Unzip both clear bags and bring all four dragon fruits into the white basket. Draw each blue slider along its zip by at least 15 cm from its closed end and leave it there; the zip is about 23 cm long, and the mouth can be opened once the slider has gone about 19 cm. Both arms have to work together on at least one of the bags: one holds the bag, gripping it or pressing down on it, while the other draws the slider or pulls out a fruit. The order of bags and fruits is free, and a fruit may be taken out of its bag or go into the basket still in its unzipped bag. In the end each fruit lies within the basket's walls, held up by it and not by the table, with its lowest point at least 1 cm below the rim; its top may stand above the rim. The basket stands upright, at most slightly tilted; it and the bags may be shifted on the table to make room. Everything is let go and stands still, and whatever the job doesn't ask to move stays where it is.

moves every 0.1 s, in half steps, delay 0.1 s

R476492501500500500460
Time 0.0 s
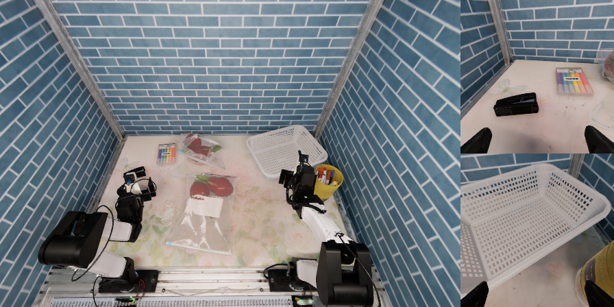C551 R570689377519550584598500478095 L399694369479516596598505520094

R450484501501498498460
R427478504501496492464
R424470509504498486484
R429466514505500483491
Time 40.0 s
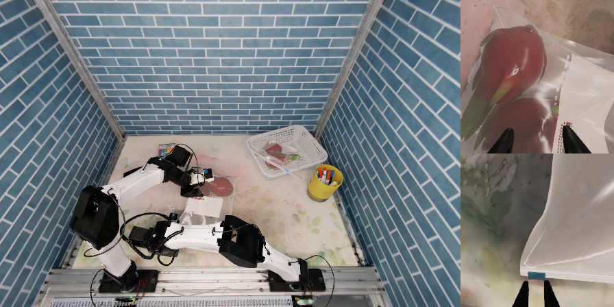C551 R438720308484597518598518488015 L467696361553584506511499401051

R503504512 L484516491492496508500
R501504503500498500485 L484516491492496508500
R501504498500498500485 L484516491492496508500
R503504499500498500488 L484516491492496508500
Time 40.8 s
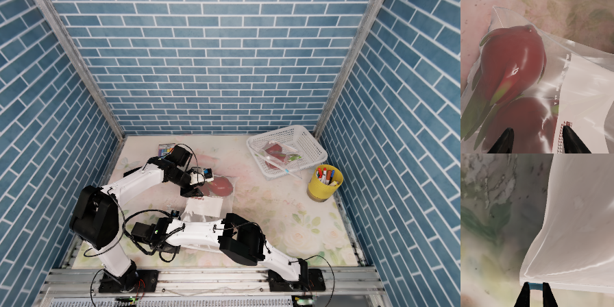C551 R439720310484597519598518489013 L467696362553584506511499401051

R562508492498500484490 L487516490492498508500
R583510489498502480490 L487516490492498508500
R601510486496502472490 L487516490492498508500
R611512484496504468490 L489516489492498508500
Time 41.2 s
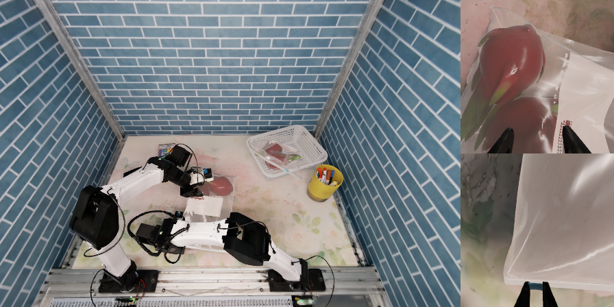C551 R446720309487597518598515491013 L467696362553584506512500401051

R615512484496504468490 L489516489492498508500
R625512481495504465490 L489516489492498508500
R630512481495504472490 L489516489492498508500
R628514480495506476490 L489516489492498508500
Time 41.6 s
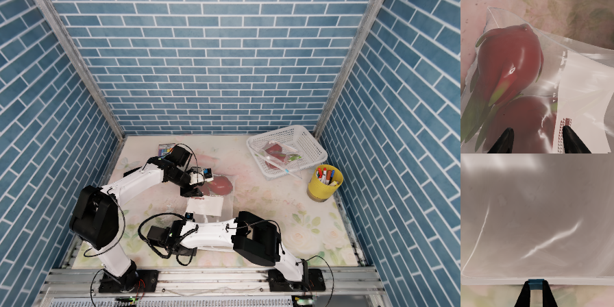C551 R459720308495598519599507492012 L466696362553585506512500401051

R626512479495506481490 L489516489492498508500
R618512478494508484490 L489516489492498508500
R588510481493508486490 L489516489492498508500
R584510481493508486490 L489516489492498508500
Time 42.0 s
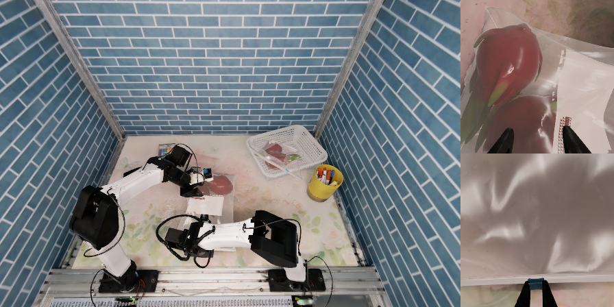C551 R475721306498598519600504491012 L466696362553585506512500401051

R578510481495508487490 L489516489492498508500
R582510480495506487490 L489516489492498508500
R565508484495506487490 L489516489492498508500
R558508485495506487490 L490518492492498508500
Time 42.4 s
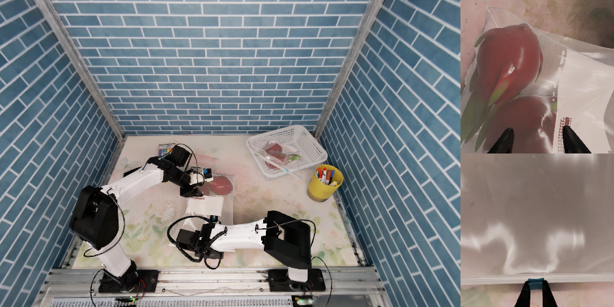C551 R482721306498598519599504491012 L466696361553585506512499401051

R554508486494506489490 L490516492492498508500
R556508485494506489490 L491516490492498508500
R552508485494504489490 L490516492492498508500
R547506485494504489490 L490518492492498508500
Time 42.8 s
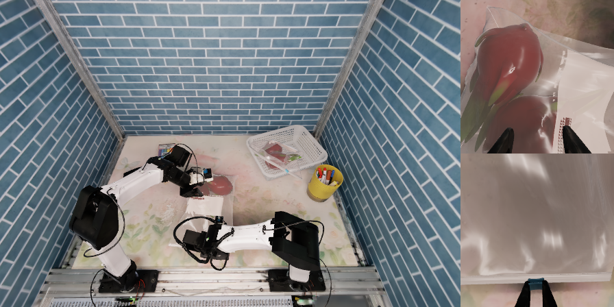C551 R487721305498598519599504490012 L466696361553585506512499401051

R543506486494504489490 L490518492492498508500
R543506486494504489490 L490516492492498508500
R542508487494504489490 L490516492492498508500
R538508488494504489490 L490518492492498508500
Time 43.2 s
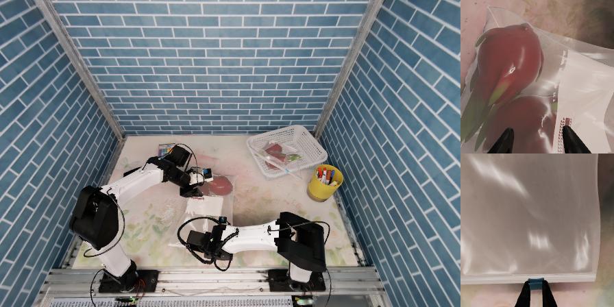C551 R490721304498598519599504490012 L466696361553585506512499401051

R531506487494504489490 L490518492492498508500
R527506488494504489490 L490518492492498508500
R526506489494504489490 L490518492492498508500
R526506489494504489490 L490518492492498508500
R526506489494504489490 L490518492492498508500
R526506489494504489490 L490518492492498508500
R526506489494504489490 L490516492492498508500
R524506490496504490490 L490518492492498508500
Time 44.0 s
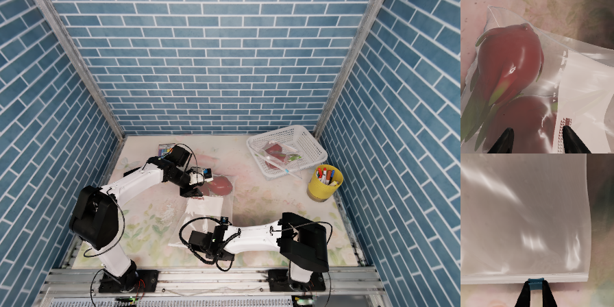C551 R491721304499598519599503490012 L466696361553585505512499401051

R523506492496502490490 L490518492492498508500
R518506494497502492490 L492518492495498507500
R515506495499502493490 L492518492495498507500
R510506496 L492518492495498507500
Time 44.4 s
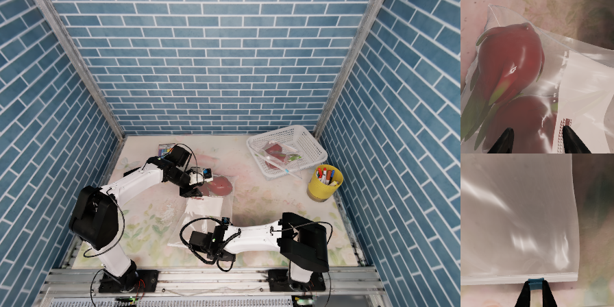C551 R493721304502598518599500488012 L466696361553585505512499401051

R510506498 L494518493495498507500
R507504499 L494518493495498507500
R504504500 L494518493495498507500
R503504499 L493518495495498507500
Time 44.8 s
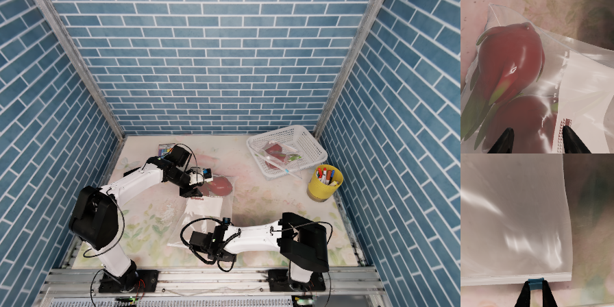C551 R493721303503599517599499488012 L466696361553585505512499401051

L493518495495498507500
L493518495495498507500
L493518495495498507500
L495504496495498507500
L496492498495498507500
L498468499495498507500
L502444501496498505500
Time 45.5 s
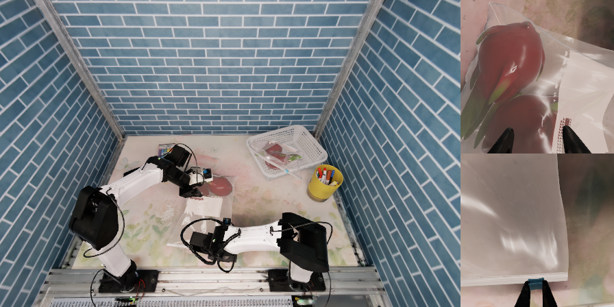C551 R494721303503599517599499487012 L465695361550586504513497401051

R499500502504498500490 L502418501
R497496501512498498490 L507394505503502493500
R497496503513498499490 L517396511510502487500
R497494507516498498490 L499410502513500479500
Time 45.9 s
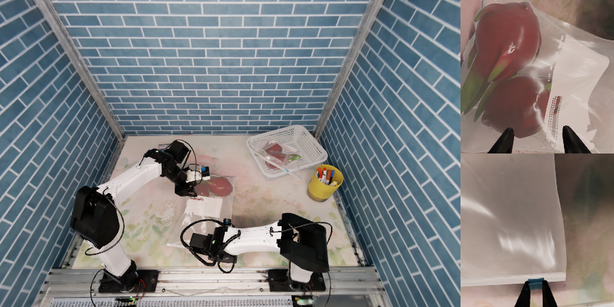C551 R494722302505598519599497487012 L461688359543591499516492402051

R495492513519498501490 L477428488515496474500
R494490515519498501490 L471432486519494471500
R497490527520488504490 L469430487525496467500
R500488541521480507490 L474436489526498463500
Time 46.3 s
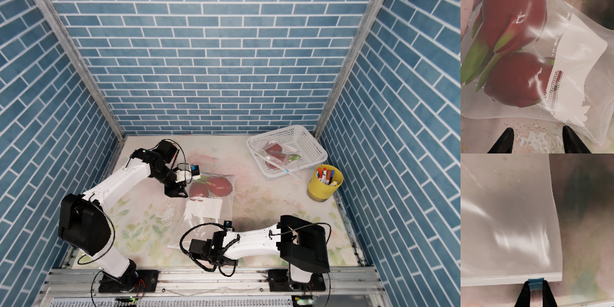C551 R496722302508597524599495488012 L449686354543590501525489404051

R502486551522472509490 L468444489528500464500
R496482542518474510490 L492444503529504467500
R492480549519470510490 L493442506532506466500
R491480557521466513490 L487444505534504466500
